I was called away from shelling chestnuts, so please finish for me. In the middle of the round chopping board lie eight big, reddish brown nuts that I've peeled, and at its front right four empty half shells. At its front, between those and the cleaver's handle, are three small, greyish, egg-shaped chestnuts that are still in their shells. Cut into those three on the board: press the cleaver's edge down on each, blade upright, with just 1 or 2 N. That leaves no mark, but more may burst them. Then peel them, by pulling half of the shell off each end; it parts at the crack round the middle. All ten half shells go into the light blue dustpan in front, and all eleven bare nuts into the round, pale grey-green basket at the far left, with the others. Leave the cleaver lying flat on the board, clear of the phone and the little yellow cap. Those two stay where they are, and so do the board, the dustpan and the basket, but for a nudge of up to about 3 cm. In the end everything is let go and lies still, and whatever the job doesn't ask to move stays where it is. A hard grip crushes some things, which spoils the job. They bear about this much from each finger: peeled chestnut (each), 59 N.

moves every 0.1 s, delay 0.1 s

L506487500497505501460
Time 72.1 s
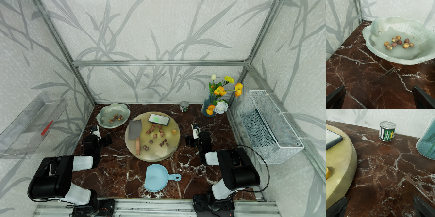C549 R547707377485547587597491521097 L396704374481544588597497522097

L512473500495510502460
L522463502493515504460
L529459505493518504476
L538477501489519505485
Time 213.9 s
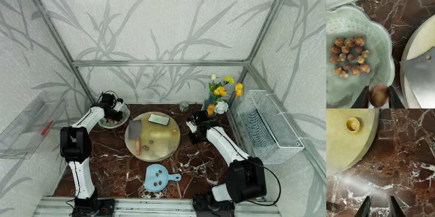C549 R543694358488595529593500538030 L420699406513589544594503466028

L458494508502499500500
L458501509501499500500
L471515506500499500500
L483522505500499500500
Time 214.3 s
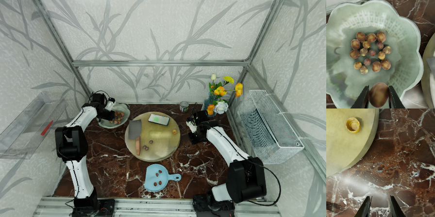C549 R543694358488595529593500538030 L405701408509589544596504472028

L494517504
L497509503
L498501503
L499496503
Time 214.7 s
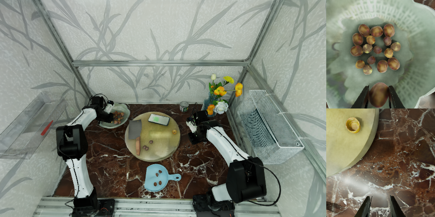C549 R543694358488595529593500538030 L403706408509589544596504472028

L500496502
L500497501
L500497500
L500506500497501500500
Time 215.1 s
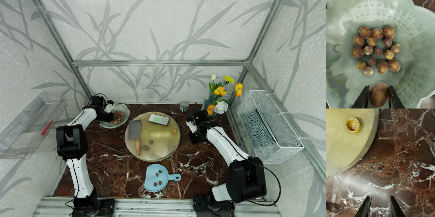C549 R543694358488595529593500538030 L403706409509589545596505472028

L500512500493501500500
L500517499491501499500
L500512498492501499500
L500508496493501499500
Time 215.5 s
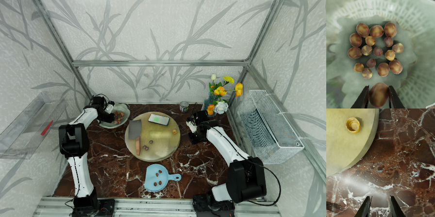C549 R543694358488595529593500538030 L403711409509591540596503471028

L500504497494500499500
L500503499495500499500
L501506498494500499500
L501507497493500499500
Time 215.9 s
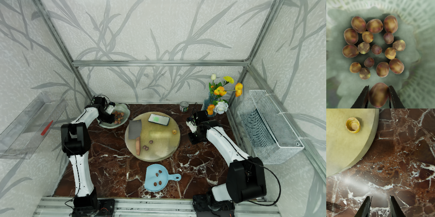C549 R543694358488595529593500538030 L403713409509593536596501471028

L501507497493500499500
L501504497494500499500
L501502496496500500500
L501499496497500500500
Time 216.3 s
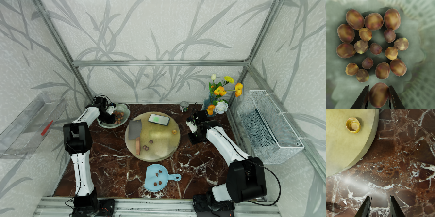C549 R543694358488595529593500538030 L403716409510595531596499471028

L500497497498500500514
L500497497498500500511
L500497498498500500507
L500498499
